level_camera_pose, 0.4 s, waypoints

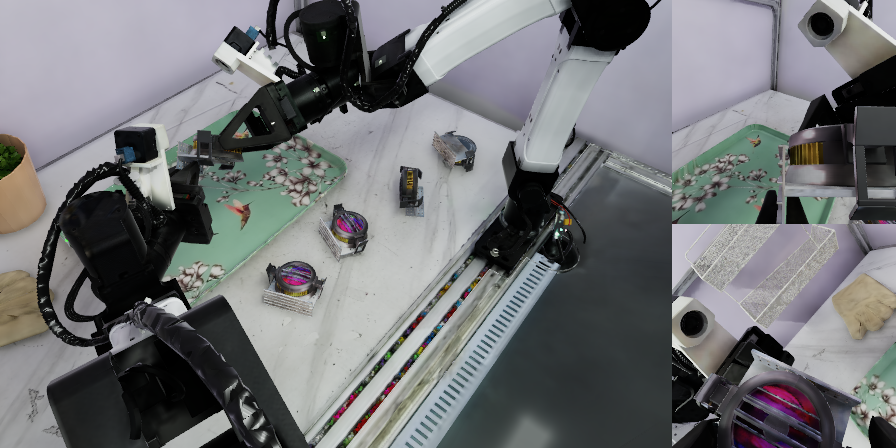R -134 404 494, -82 15 -55, -33 67 66, 86. L -178 423 462, 15 3 99, 99 -6 -15, 2. Camera 648, 1 75 66, 100 -1 0
R467601374418515445467567566086 L456606365515503599599494485002

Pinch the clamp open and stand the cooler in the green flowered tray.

R466601374418514445467567566044 L456606365515503599599494485000
